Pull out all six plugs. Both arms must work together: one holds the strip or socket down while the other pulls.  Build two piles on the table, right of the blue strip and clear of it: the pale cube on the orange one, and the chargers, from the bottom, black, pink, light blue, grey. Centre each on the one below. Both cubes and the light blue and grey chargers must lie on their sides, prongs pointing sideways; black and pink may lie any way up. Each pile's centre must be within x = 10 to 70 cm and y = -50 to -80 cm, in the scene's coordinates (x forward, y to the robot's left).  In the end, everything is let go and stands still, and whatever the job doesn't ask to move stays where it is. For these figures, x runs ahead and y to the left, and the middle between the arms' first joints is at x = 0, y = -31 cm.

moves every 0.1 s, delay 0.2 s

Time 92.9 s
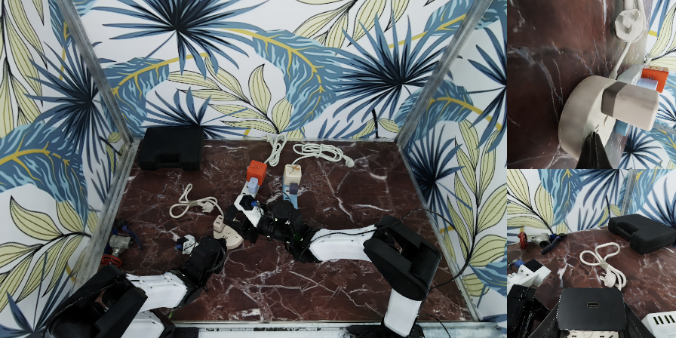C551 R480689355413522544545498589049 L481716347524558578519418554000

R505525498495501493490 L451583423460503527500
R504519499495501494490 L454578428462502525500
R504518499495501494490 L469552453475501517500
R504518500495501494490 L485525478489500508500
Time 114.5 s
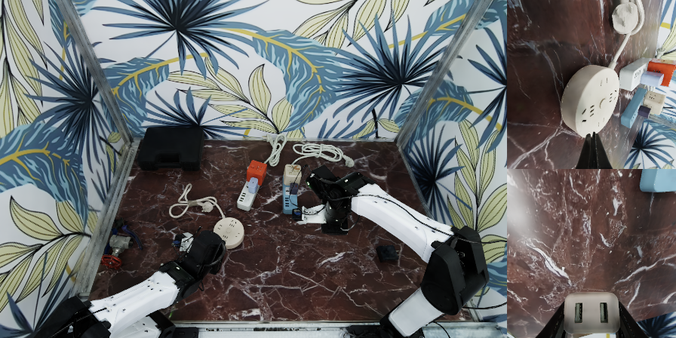C551 R569701349521596519507479598041 L480709344525565572525424560000

R594509482491492461490 L503490506505499497500
R587511485492493464490 L502495503503500498500
R566515486492494473490 L501498501
R550518487493496479490
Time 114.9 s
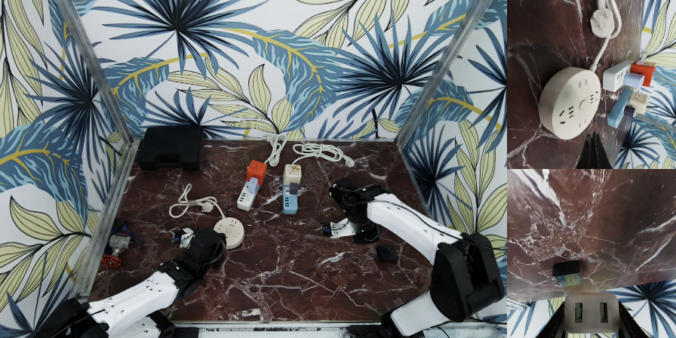C551 R599706345551585515497484599041 L481705347525560576521420556000

R531516489494497486490 L500503498
R520515489493498490490 L500503498
R513510489493499492490 L500504498
R511507487491499493490 L500504498
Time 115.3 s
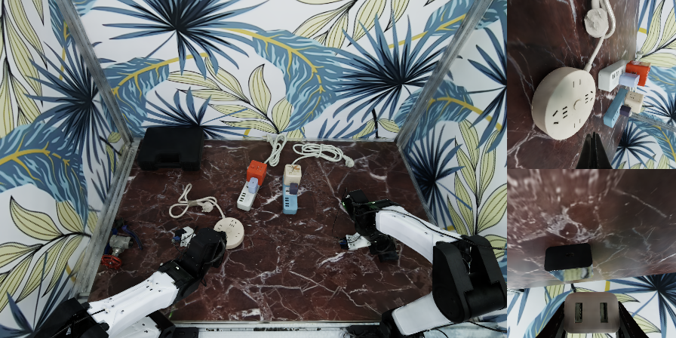C551 R610712342561578515494486599041 L481704347526558577520419555000

R510505485490499493490 L500504498
R510504485490500493490 L500503498
R510504485490500493490 L500503498
R510503485490500493490 L500503498
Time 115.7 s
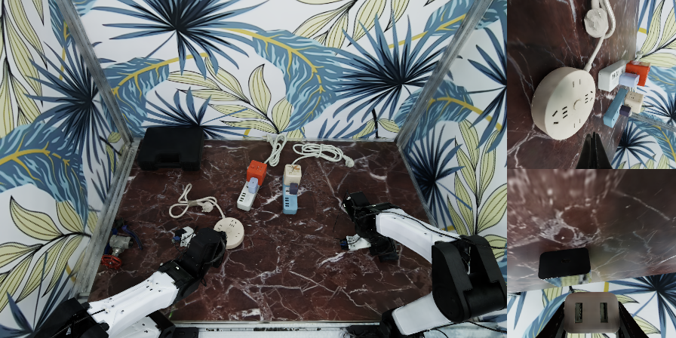C551 R610713343561578516493485599041 L481704347526558577520419555000

R510503484489500493490 L500503498
R510503484489500493490 L500503498
R509503484490500494490 L500503498
R506501487492500496490 L500503499
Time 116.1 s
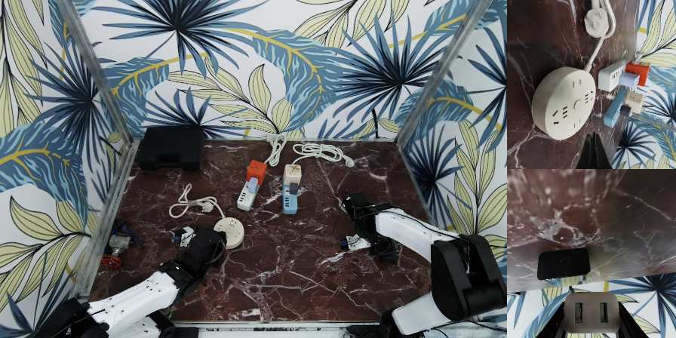C551 R611713343562577515493486599041 L481705347526558577520419555000

R504499491495500497490 L500502499
R502499495497500499490
hold
hold
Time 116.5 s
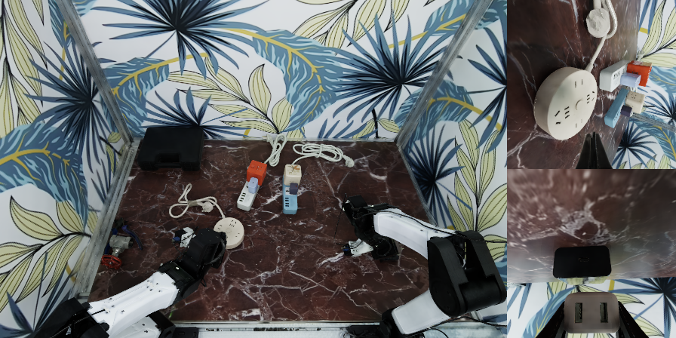C551 R613714339565575510492493600041 L481705347526559577521419555000

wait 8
R499501501
R499502501500500500490
R498504500498499500490
R498506499497499499490
R498508498496499499490
R498509498495498499490
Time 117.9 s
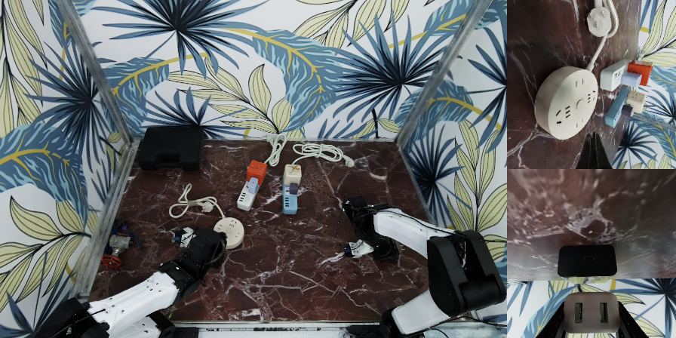C551 R613714338566575508492496600041 L481705347526559576521419555000

R498507498496499499490
R498506499497499499490
R498504499498499500523
R497503500499499500523
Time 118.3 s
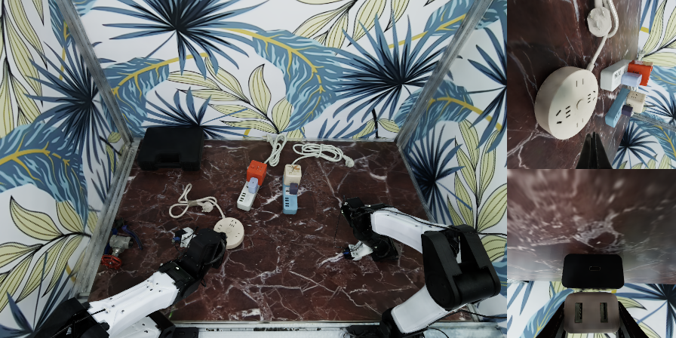C551 R613716337566575505492500600041 L481705347526559576521419555000

R497503500499499500521
R497503500
R497502500
R497502500
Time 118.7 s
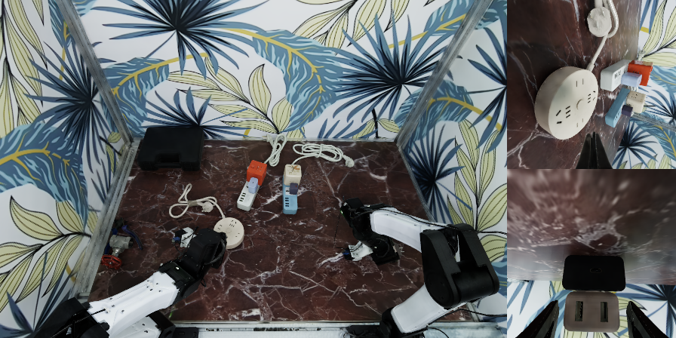C551 R613716337567574505492501600063 L481705347526559576521419555000

R498501500
R498494495498501500509 L512497505499513500500
R497488489496502500509 L524494510499527500500
R489475490498505501506 L531485530500540499500
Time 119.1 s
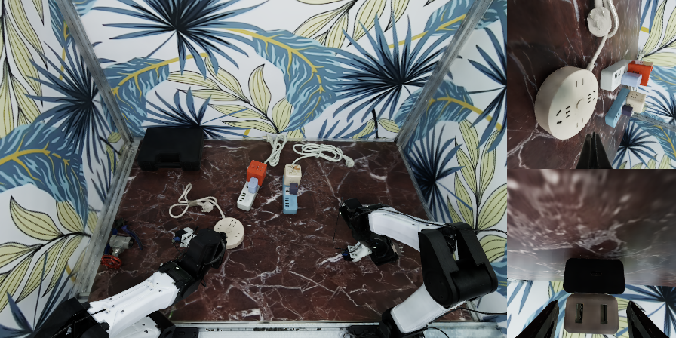C551 R613716337567574505491502600065 L482706347527560576522420555000

R482463494502508503500 L537473547502550497500
R466462509511515510500 L536473565504553496500
R455466518518522516500 L535480570504554495500
R444473529524528521500 L529495562504546496500
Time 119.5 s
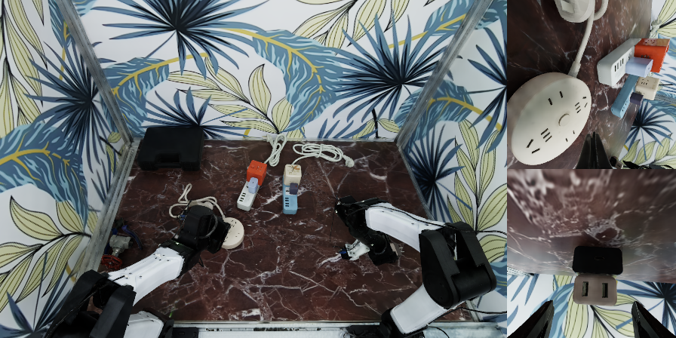C551 R608711337566575503493502600072 L485705359546565561539424552000

R438481534525532525500 L522506553503537496500
R436486538526533526500 L514510530502523497500
R435486540527534527500 L507511517501512498500
R434483543528534528500 L503505504500505498500
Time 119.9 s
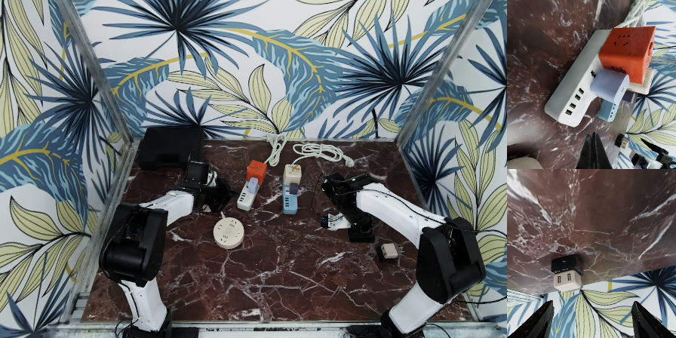C551 R589702350551585511516478596072 L491706384567563540554422531000

R433482547529533528500 L502498503501502498500
R432482551530533529500 L502494505
R431483554531534530500 L502493505
R431485555532534531511 L501494505
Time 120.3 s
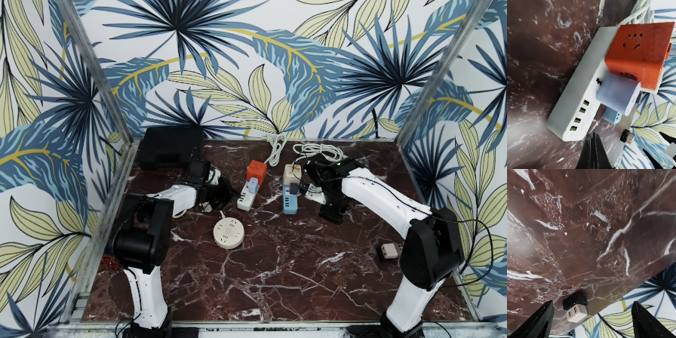C551 R568698365534591524549461578072 L492710385569563535556422529000

R431486557533534532511 L501494505
R431486557534533532506 L501494505
R432485559534533532500 L501495505
R435483560535534531500 L501497504
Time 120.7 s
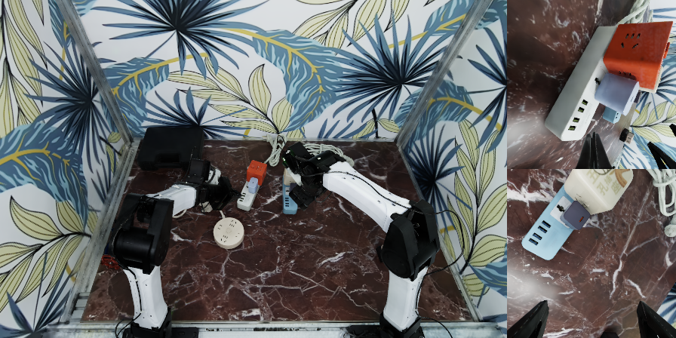C551 R546696380521589541577459549082 L492709385570562535556422528000

R437481560535534531500 L500499502
R438481558535533530500
R439481556534531529500
R448490549529526525500
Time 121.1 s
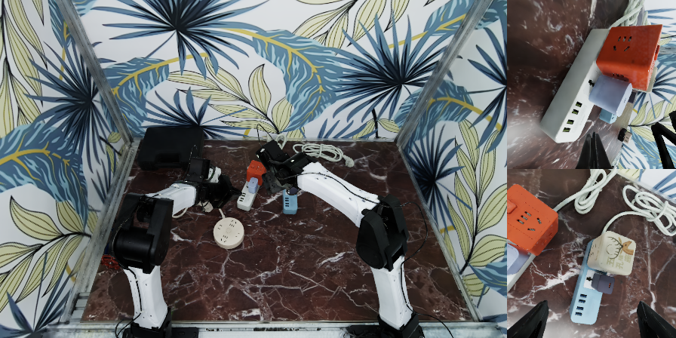C551 R524696396514579560595472515082 L492708386571561535555421527000

R457499541525521522500
R474505528517514515500
R485505520512509510500
R492495515509506507500
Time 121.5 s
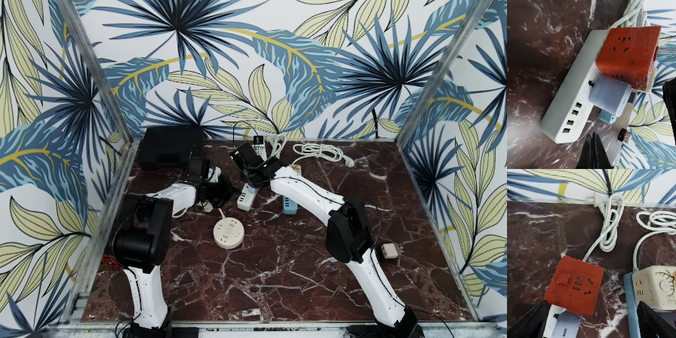C551 R507699409514567573599489491082 L492708386571561536555421527000

R495487513509505506500
R496486512508504506500
R497487511507504505500
R497488510507504505500
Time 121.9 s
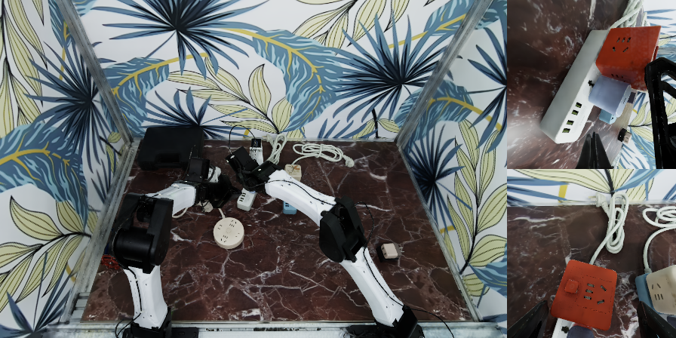C551 R505702410515565575599492487082 L492708386571561536555421527000

R497488510507504505500
R498491508506503504500
R498494506504502503500
R499496504
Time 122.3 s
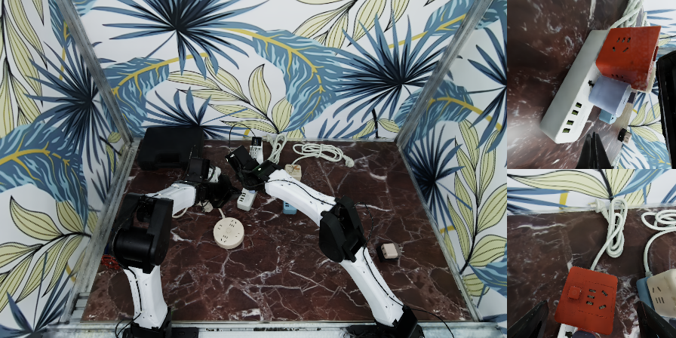C551 R504700412515562577599495485082 L492708386571561536555421527000

R500498502
hold
hold
hold
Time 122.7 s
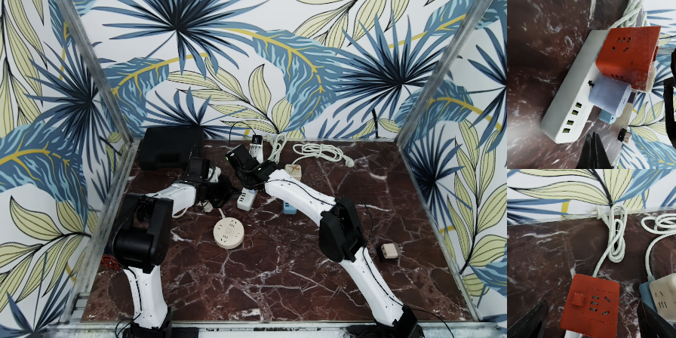C551 R504698413514560579599498484082 L492708386571561536555421527000

R501504500 L502504501
R501506501 L504506502
R501513503499499500500 L509512503499499501500
R501521503 L513515505
R501528503498498499500 L511515506
R502533502497497498500 L510514505
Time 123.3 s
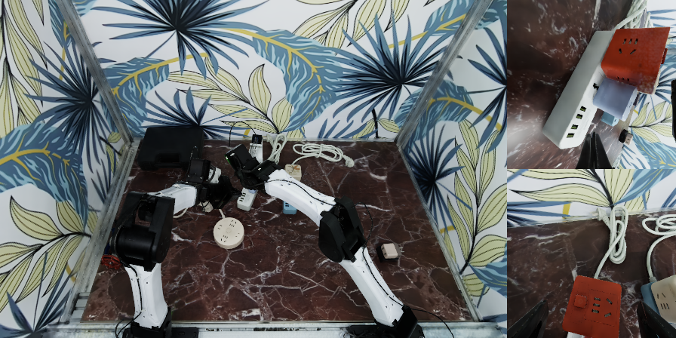C551 R503698414514559579599500483082 L492711387571561535555421528000

R502529502497498499500 L505511503499497501500
R501524502498497499500 L502511501498497502500
R500518501498497499500 L501511498497497502500
R499515499498497499500 L500512495496498503500
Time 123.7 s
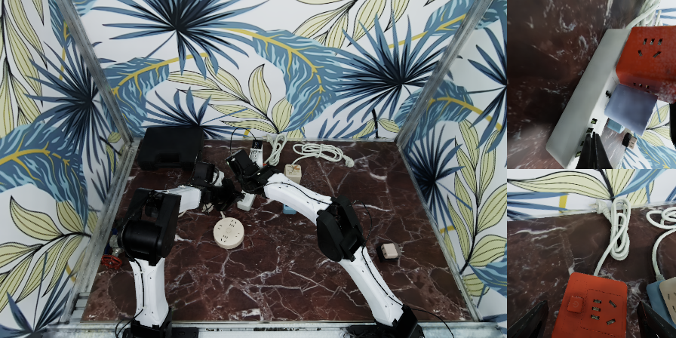C551 R504705415514559579599499483082 L494715388570562535555422529000

R499511499497497499500 L501511495496498503500
R500511498497497499500 L501511495496498503500
R500512497497497498500 L501511495496498502500
R500511497497497498500 L501511495496498502500
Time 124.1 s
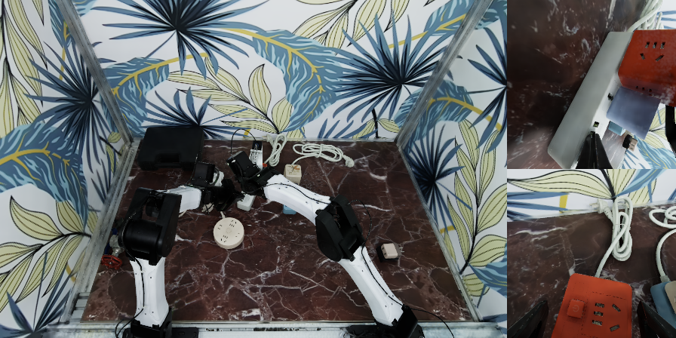C551 R504706416514559580599500483082 L494716388570562535555422529000

R501511497496497498500 L501511494496498502500
R501509498497497498500 L501511494496498502500
R501506498498498499500 L500511494496499503500
R501504499 L500510493495499502500
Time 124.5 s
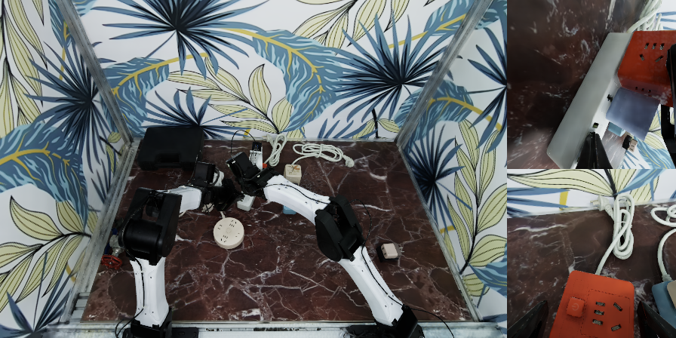C551 R503707415513559579599499484082 L494716388570562536555422529000

L499510493495499502500
R499496501 L499510493495499502500
R499496501 L499509493496500502500
R499496501 L498509493496500502500
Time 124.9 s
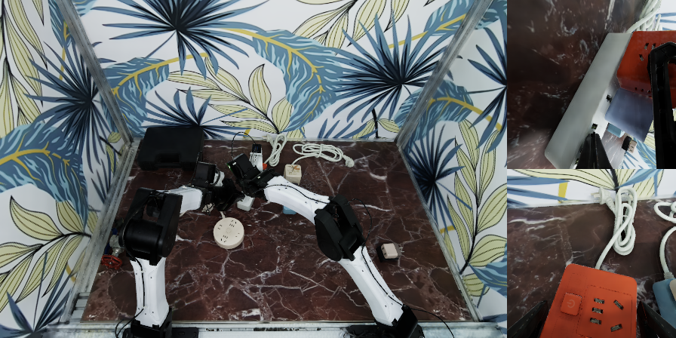C551 R504710414513561578599497486082 L495716388569562537555422530000

R500496501 L498509494496500502500
R500497501 L498509494496500502500
R500497501 L498508494496500502500
R500497500 L498508494496500502500
R500497500 L498508494496500502500
R500497500 L498508494497500502500
R500497500 L498508494497500502500
R500497500 L498508494496500502500
R500497500 L498508494496500502500
R500497500 L498508494496500502500
R500497500 L498508494496500502500
R500498500 L498508494496500502500
R500498500 L498508494496500502500
R500498500 L498508494496500502500
R500498500500500500460 L496514492494499503500
R500498500500500500460 L494520489492499504500
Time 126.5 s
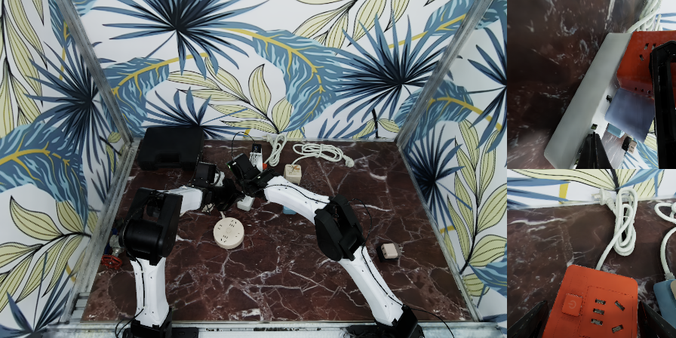C551 R504710415512561578599498486082 L495716388569562537555422530000

R500498500500500500460 L492527485490498506500
R501499500500500500460 L490534482487497507500
R501499500500500500460 L490534482487497507500
L490534482487497507500
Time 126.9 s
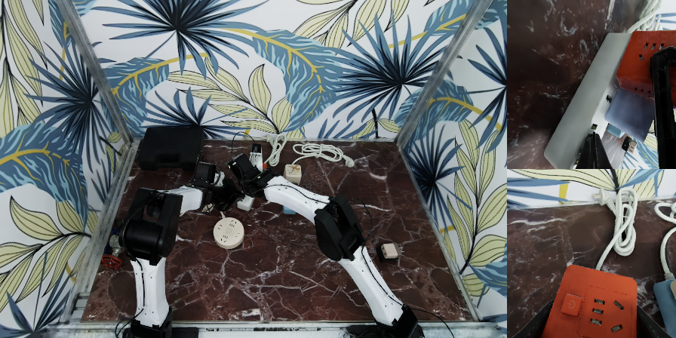C551 R504710415512561578599498486066 L495716388569562537555422530000

R501496501 L490534482487497507500
R502493501501501501490 L490534482487497507500
R501483503503501502490 L488538478485497508500
R500473506506502504490 L486542475484497509500
R500468507507502504490 L479558461476496514500
R499463508508502505490 L472575447469495518500
R499463508508502505490 L467587436463494522500
R499463508508502505490 L461599426457493525500
R500463508508502505490 L460601424457493525500
R499463508508502505490 L460600423457493526500
R499463508508502505490 L460596424457493526500
R500463508508502505490 L460596424457493526500
R500464508508502505490 L460596424457493526500
R499465507508502505490 L460596424457493526500
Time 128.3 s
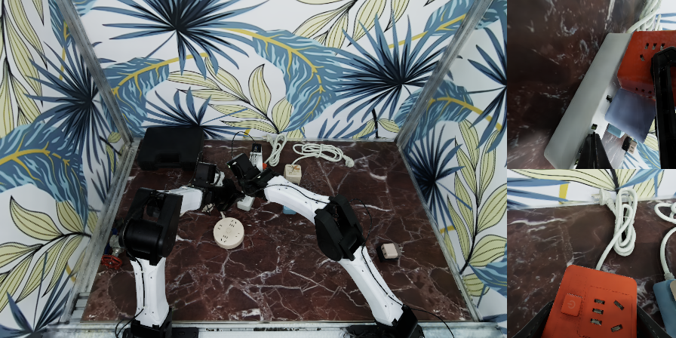C551 R504710415512561578599498486066 L495716388569562537555422529000

R499462508508503505490 L460596424457493525500
R499460508509503505490 L460596424457493525500
R499455509510503506490 L460596424457493526500
R499463509510503506490 L460596424457493526500
R500494504503501502490 L462590428460493524500
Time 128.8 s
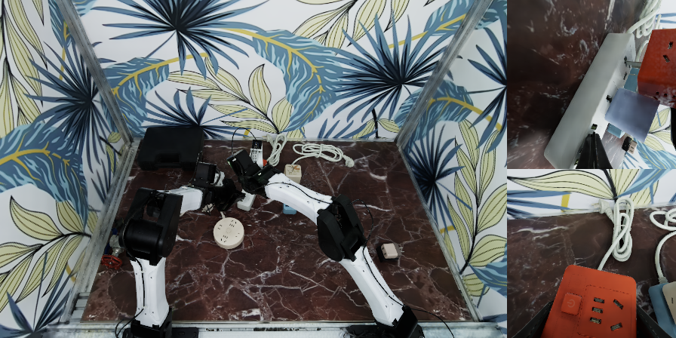C551 R503700416512557581599502485066 L495716388569562537555422529000

R499525501497500497490 L465584433462494522500
R497544499492499494490 L476555456475496515500
R496547498492499494490 L488526479488498507500
R495548498491498494490 L493518488492499504500
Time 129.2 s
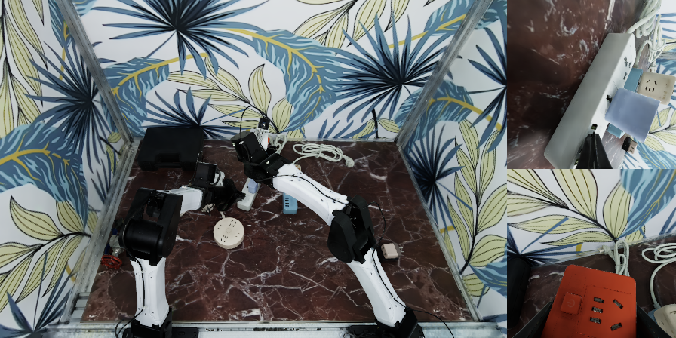C551 R504677420509544589597516482066 L495716388569562537555422529000

R495554497490498493490 L498506498498499501500
R495555497490497493490 L498508496496499502500
R495555497490497493490 L498509496496499502500
R495556496490497493490 L497509496496499502500
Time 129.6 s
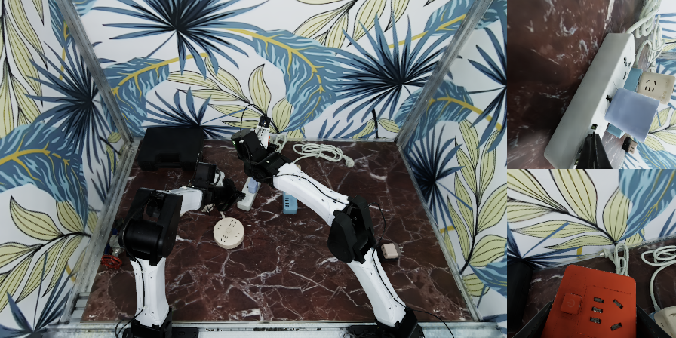C551 R504675420510543590597517481066 L495716388569562537555421529000

R495556496489497493490 L497509496496499502500
R495555497490498493490 L497509496496499502500
R495549497491498494490 L498509496496499502500
R495544497492498494490 L497509496496499502500
R497531497493498496490 L497509496496499502500
R498513498497499499490 L497509496496499502500
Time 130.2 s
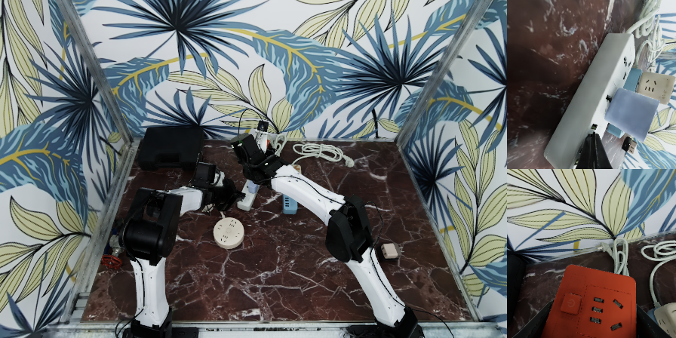C551 R504683420511547588597512481066 L495716388569562537555421529000

R499498499 L497509496496499502500
R500492500 L497509496496499502500
R500492501 L498509496496499502500
R500491501 L497509496496499502500
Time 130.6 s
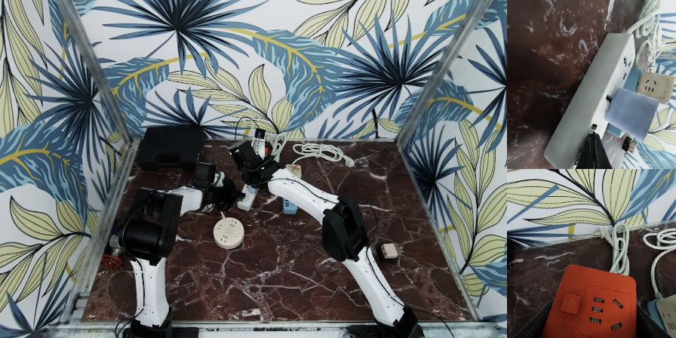C551 R503692419512551585598508482066 L495716388569562537555421529000

R500490501 L497509496496499502500
R500491501 L497509496496499502500
R500491501 L497509496496499502500
R500492501 L497509496496499502500
R500492500 L497509496496499502500
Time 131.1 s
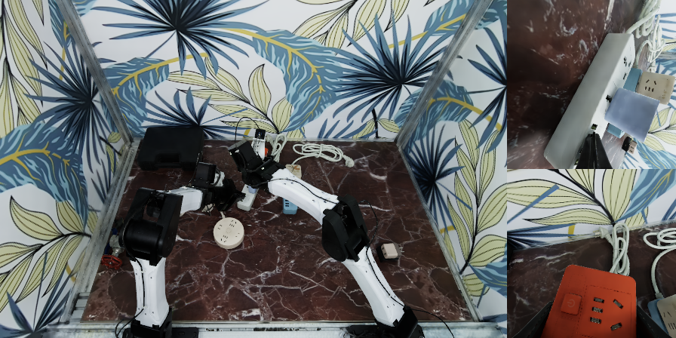C551 R503692419511551585598508482066 L495716388569562537555421529000

R501493500 L497509496496499502500
R501493500 L497509496496499502500
R506496495496493496490 L497509496496499502500
R510498489490486491490 L497509496496499502500
R527497478482477483490 L497509496496499502500
R544495472476470478490 L497509496496499502500
